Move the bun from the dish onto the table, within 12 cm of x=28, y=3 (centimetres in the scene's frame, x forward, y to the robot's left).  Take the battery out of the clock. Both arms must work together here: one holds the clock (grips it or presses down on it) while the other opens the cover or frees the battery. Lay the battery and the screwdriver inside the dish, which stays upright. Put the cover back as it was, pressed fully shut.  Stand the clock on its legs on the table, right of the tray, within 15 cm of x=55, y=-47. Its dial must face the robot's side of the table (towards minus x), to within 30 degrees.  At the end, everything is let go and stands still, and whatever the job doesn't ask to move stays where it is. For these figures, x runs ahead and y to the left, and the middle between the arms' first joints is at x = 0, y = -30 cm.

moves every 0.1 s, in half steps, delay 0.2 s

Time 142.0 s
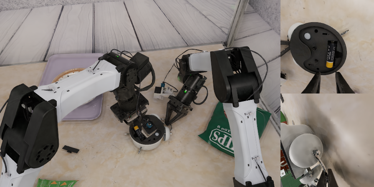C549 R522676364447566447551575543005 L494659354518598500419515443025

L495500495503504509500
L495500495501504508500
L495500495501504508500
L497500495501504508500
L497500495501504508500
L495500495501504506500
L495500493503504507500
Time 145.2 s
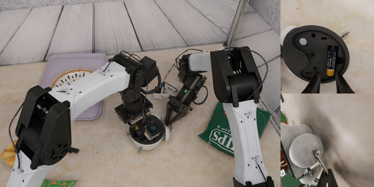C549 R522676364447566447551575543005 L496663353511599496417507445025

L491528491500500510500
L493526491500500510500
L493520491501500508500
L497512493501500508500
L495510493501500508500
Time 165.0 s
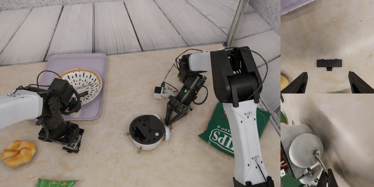C549 R522676364447566447551575543005 L439671341503600508595500469070

L504524503
L503522505
L502518502
L502520502
L500520500
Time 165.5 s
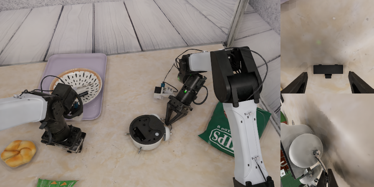C549 R522676364447566447551575543005 L439676341503600507595500469070

L500518500
L500514500
L500510500
L500508500
L500506498
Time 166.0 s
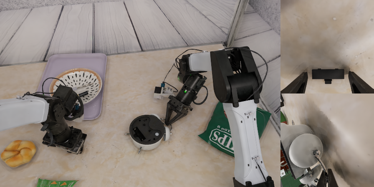C549 R522676364447566447551575543005 L439678341503600507595500469070

L499506496
L499508496
L499508496
L498506498
L498506498
L498506498
L498506498
L498506498
L498506498
L498506498
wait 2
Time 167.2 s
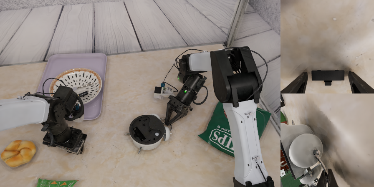C549 R522676364447566447551575543005 L439678341503600507595500469070

hold
R500500500500500500507 L500500500500500500495
L500500500500500500495
L500500500500500500494
L500500500500500500494
L500500500500500500494
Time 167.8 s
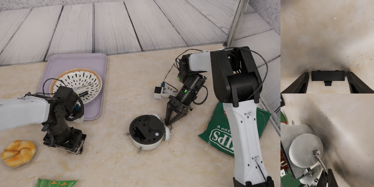C549 R522676364447566447551575543005 L439679341503600507595500470065

L500500500500500500494
L500500500500500500494
L500500500500500500494
L500500500500500500494
L500500500500500500495
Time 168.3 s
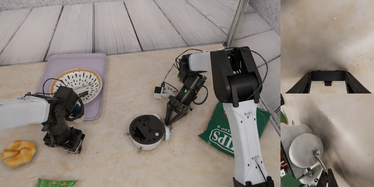C549 R522676364447566447551575543005 L439679341503600507595500470056

L500500500500500500495
L500500500500500500507
hold
hold
hold
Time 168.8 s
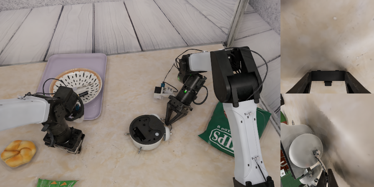C549 R522676364447566447551575543005 L439679341503600507595500470055

L500470500
L500442500
L502412502
L503390507
L506384503
L509390495502504498500
L532414489503514496500
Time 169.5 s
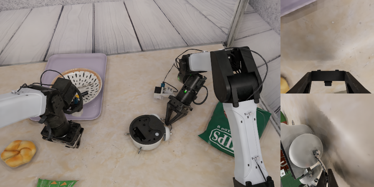C549 R522676364447566447551575543005 L440671342502600506595500470055

L554432488505522493500
L576452492510530489500
L589462498514534486500
L582466505517532484500
L587466512519534483500
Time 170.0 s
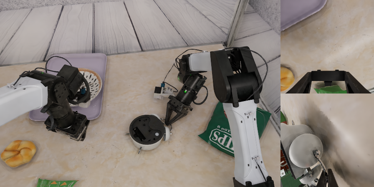C549 R522676364447566447551575543005 L448659341504600509592500460055

L592464519522536479500
L588464520520534479500
L594468521520534479500
L598472520520536479500
L592476519517534480500
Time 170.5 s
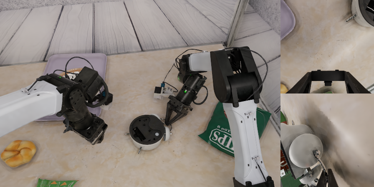C549 R522676364447566447551575543005 L461657340512598513582498443055

L598478518517536480500
L600476520518538478500
L594474519517534480500
L590478520517532480500
L580480521515528482500
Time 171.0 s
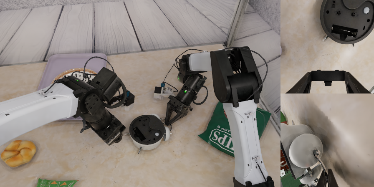C549 R522676364447566447551575543005 L477656342522596517570497428055

L572482521513524484500
L561488522510518485500
L551490520508514487500
L543492521508510489500
L538488518506508489500
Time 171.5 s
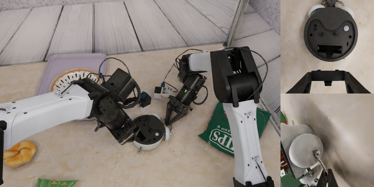C549 R522676364447566447551575543005 L489657344529594519558498419055

L534486517506506489500
L534486517506506489500
L536488518506506489500
L536490516506506489500
L534490515506506491500
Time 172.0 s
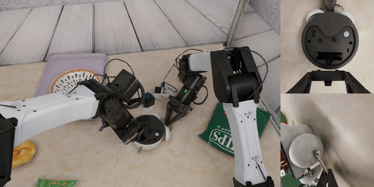C549 R522676364447566447551575543005 L491659345530594519557498418055

L530484513506506491500
L526482512506504491500
L522480512506504491500
L522480512506504491500
L520480511506504491500
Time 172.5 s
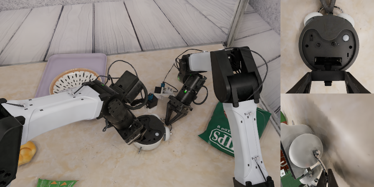C549 R522676364447566447551575543005 L493661346530593519557498418055

L520480511506504491500
L520480511506504491500
L520480511504504490500
L520480511504504490500
L519482509504504490500
L515488506503504492500
L514490504503504494500
L512490504503504494500
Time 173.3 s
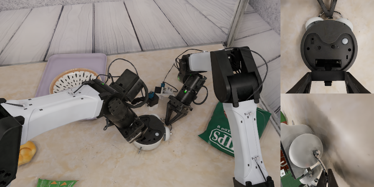C549 R522676364447566447551575543005 L494660347532593520556498417055

L512490504501504494500
L512490504501504494500
L512490504501504494500
L512490504501504494500
L512490504501504494500
L510490504
L508492503
L504496503
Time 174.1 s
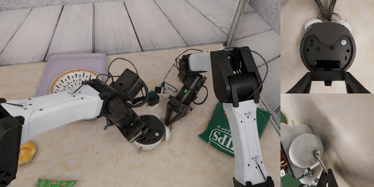C549 R522676364447566447551575543005 L495659347533592520556498417055

L502498502
L502498502
L502498502
hold
L503500505
L503504505
L505508507
L503510507
L503512507
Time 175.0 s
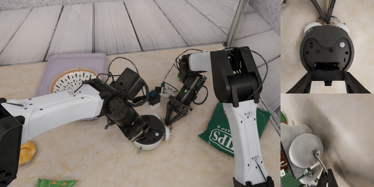C549 R522676364447566447551575543005 L496659347535592520555497416055

L503512505
L504514503
L502518500
L498516500
L496516497
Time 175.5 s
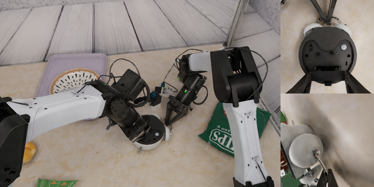C549 R522676364447566447551575543005 L497660348536591520554497416055

L493516493
L493516491
L491516491
L491516491
L491516491
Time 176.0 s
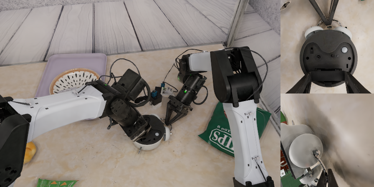C549 R522676364447566447551575543005 L498661349537591521554498416055

L491516491
L491516491
L491516491
L493514493
L495508495
L496504497
L498504498
L498504498
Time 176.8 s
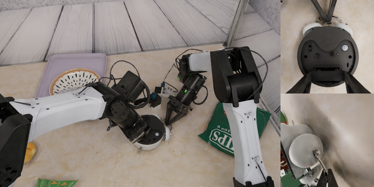C549 R522676364447566447551575543005 L497662348535591520554497416055

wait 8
L498502500
L498504500
L498504502498500498500
L500506502
L502506502
L499510504
L497512504
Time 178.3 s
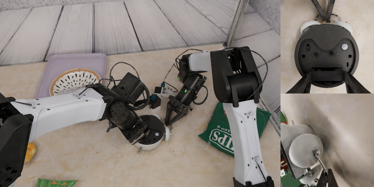C549 R522676364447566447551575543005 L497663348536591519554497416055

L497512504
L498514502
L500512500
L502508500
L500504500
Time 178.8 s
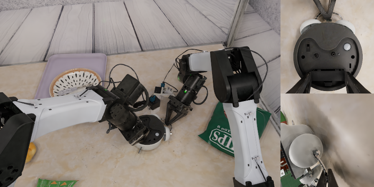C549 R522676364447566447550575543005 L497665348536591520554496416055

L500504500
L500504498
L500504500
L500504500
L500504500
L500504498
L500504500
L500504498
L500504498
L500504500
L500504500
L500504500
L500504500
L500504498
L500504500
L500504500
L500504498
L500504498
L500504500
L500504500
L500504498
L500504500
L500504500500500502490
L500502500
L500502500500500500509
L498500500
L498500500500498502514
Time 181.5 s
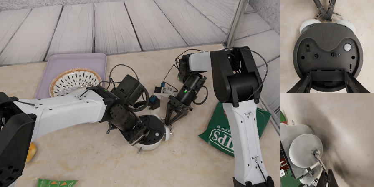C549 R522676364447566447550575543005 L497665348536591520554496416055

L498500500500498502508
L498490500497498504500
L494482497494498509500
L494472497492498513500
L496464499492498513500
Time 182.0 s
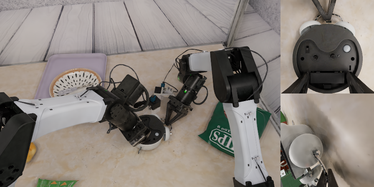C549 R522676364447566447551575543005 L497665348536591519554496416064

L494468501494498511485
L490478498497498508485
L486488496499498508479
L488490496501498506486
L492488501501498504480
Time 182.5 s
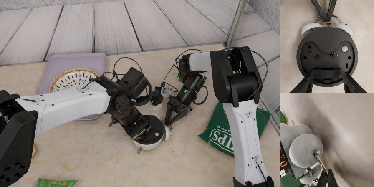C549 R522676364447566447551575543005 L498662349533593515554494416046

L493488503501498504486
L493486503503498505493
L495486503
L497486506
L497486506
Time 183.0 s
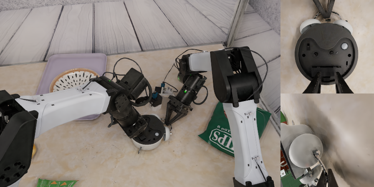C549 R522676364447566447551575543005 L497662348532594514554494416023

L497486506
L497486506
L497486506
L497486506
L497486504
L499486504
L500490502
L502490500
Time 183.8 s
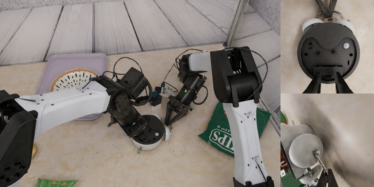C549 R522676364447566447551575543005 L496662348530594515555496417023

L502490500
L504490501
L504490501
L504490501
L504490501
L504490501
L502490500
L502492500
L500494500
L500494500
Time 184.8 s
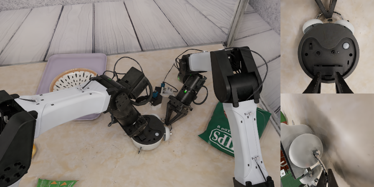C549 R522676364447566447551575543005 L496661348530594515555496417023

L500494500
L500494500
L500494500
L500504500498500502500
L500514500495500505500
L500522500495500507500
L498534498495500507500
L495542493493500507500
L493542493493500507500
L493542493495500505500
L493544493495500505500
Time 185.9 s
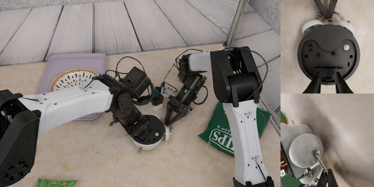C549 R522676364447566447551575543005 L497662349529595515555496416023

L493548493
L495550493
L495544495
L495538495
L493538493495500503500
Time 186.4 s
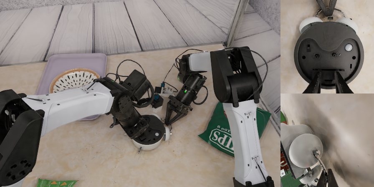C549 R522676364447566447551575543005 L497665349528595514555496416023

L493538493495500505500
L491538491495500505500
L491536491493500505500
L491534491495500505500
L493532493495500505500
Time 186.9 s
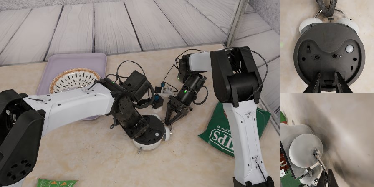C549 R522676364447566447551575543005 L497665349529595515555497416023

L493530493495500505500
L493530493495500505500
L493530493495500503500
L493530493495500503500
L493530493495500503500
L493530493495500505500
L491530493495498505500
L491528493493500505500
L491528493493500505500
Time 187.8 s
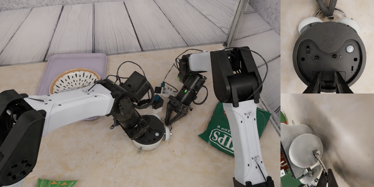C549 R522676364447566447551575543005 L497666349529595515555497416023

L491528491493500505500
L491528493495498505500
L491528493495498505500
L491528493495500505500
L491528493493500505500
L491528493493500505500
L491528493493500505500
L491528493495498505500
L491516493495498505500
L489504492495498505500
L489492492493500505500
L487480492493500505500
L483466489495500503500
L483456491
L478444488
L476426488
L483428495505500495500
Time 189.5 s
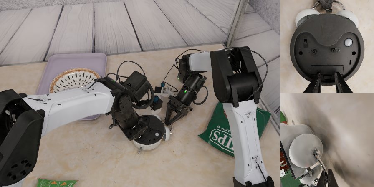C549 R522676364447566447551575543005 L495665347525596512555496417023

L490440500507500495500
L493458505505500495500
L493470507
L495470507
L495470507505500497500
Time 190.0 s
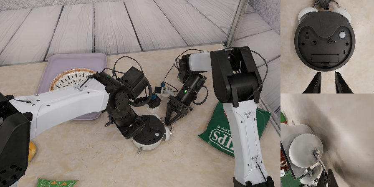C549 R522676364447566447551575543005 L493660344525596511555495416023

L496470510505500495500
L496468510505500495500
L496468510505500495500
L496468510505500495500
L496468510505498495500
L498468510505498495500
L498468512505498495500
L498468512505498495500
L498470512505498495500
L496472510505498495500
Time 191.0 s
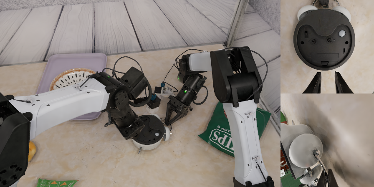C549 R522676364447566447551575543005 L493660344524596510554495416023

L496472510505498495500
L496472510505500495500
L496472510505498495500
L496472510505498495500
L496472510505498495500
L496472510505498495500
L496472510505498495500
L496472510505500495500
L499476506505500495500
L501482504
L504492501
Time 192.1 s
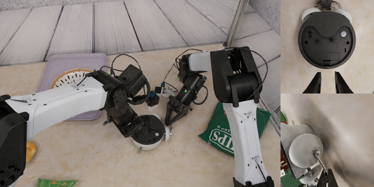C549 R522676364447566447551575543005 L492658345525596512555496417023

L504494501
L504496501
L474488496502494498500
L447478492505484497500
L437478490505482497500
L429476491507478497509
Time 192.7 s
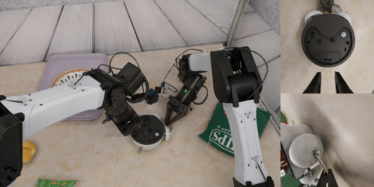C549 R522676364447566447551575543005 L492656345526596513555496417023

R500498500 L428482495507474497509
L436494492504476501505
R498494500502506500500 L432492493504474499505
R496488499502508500500 L428488493504474499505
R496488499502510500500 L434492492504476499500
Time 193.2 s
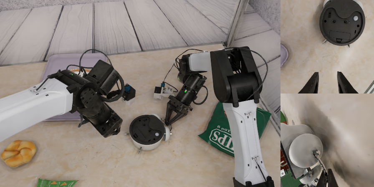C549 R522676364447566447551575543005 L477649343526594520566498425032

R495476503504514501500 L428488493504474499505
R493468505506518501500 L427490490504474499505
R491466507508518501500 L433496489502476500500
R487454508510524504500 L429494489502476500505
R482442511511530506500 L425492486502474500505
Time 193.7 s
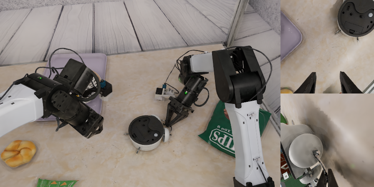C549 R522675362446567449555574538005 L463645341525593528577499436040

R480440511511530508500 L431500485500478502500
R475434516511534510500 L428496483500476502506
R471432518510538514500 L426496482500476500506
R471438518510536514500 L432502483498478500500
R467432519512540516500 L456506485496486501500
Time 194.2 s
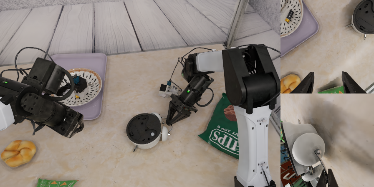C549 R522670361444571458563570533005 L451640340522591536585500447047

R462426522511542518500 L485514490494494501500
R460422524511548518500 L497520491493498503500
R455418527513548518500 L499520494494500501500
R451420529513548520500 L499520496494500501500
R449420530513548522500 L499520496494500501500
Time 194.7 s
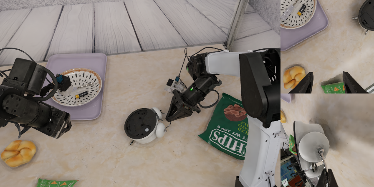C549 R521661360437573475572567515005 L442638339519590539589501455050

R450422533513548522500 L499520496494498501500
R452420535515548521500 L499520496494498501500
R455418541517548519500 L499520496494498501500
R460418546518548517500 L499520496493500503500
R469422556518548515500 L499520496493500503500
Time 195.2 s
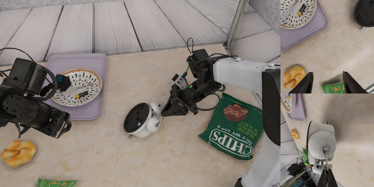C549 R515652359431573495573568493004 L442638339519590539589501455050

R474420563520548515500 L499518496
R478418574524548514500 L499518496
R483414580526548514500 L499518496
R486410587528546515500 L501516496
R488404591528546513500 L501518496
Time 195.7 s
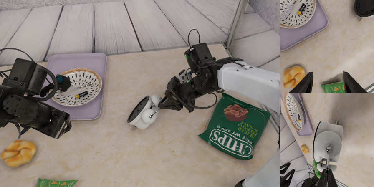C549 R513646363434574514569566470004 L442638339519590539589501455050

R487396595532546513500 L500516498
R486384601534546514500 L500516498
R486386603535544512500 L500516498
R486390603533542509500 L500516498
R484404599527540506500 L500516498
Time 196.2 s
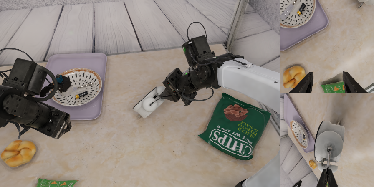C549 R515642372445578530560562450004 L442638339519590539589501455050

R485424593520540503500 L500516498
R489442585512538500500 L500516498
R491448582509538497500 L500512498
R491446582507536497500 L500506498
R489446581507536497500
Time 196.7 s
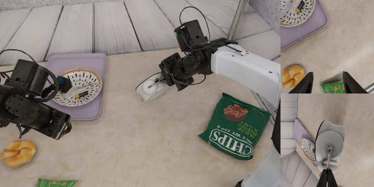C549 R515636382458581541550558436004 L442640338518591537589500455050

R491448580507536495500
R492454578505536495500
R492460574503536494500
R495462572503536492500
R497466570501536492500
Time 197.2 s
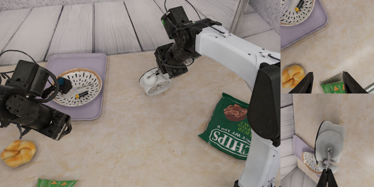C549 R515636392473588539540547421004 L442640338518591536589500455050

R498466566500536490500
R498472562501534492500
R500480553502532490500
R502492541501524492500
R501498535501520494500
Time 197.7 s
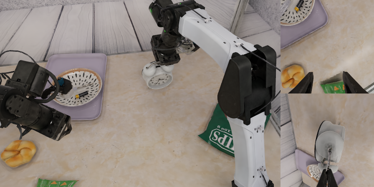C549 R515635401487594533526535410004 L442640338518592536589500455050

R499502530505514497500
R499502530507510497500
R497496530512506498500
R496490536514504500500
R494488538516502501500
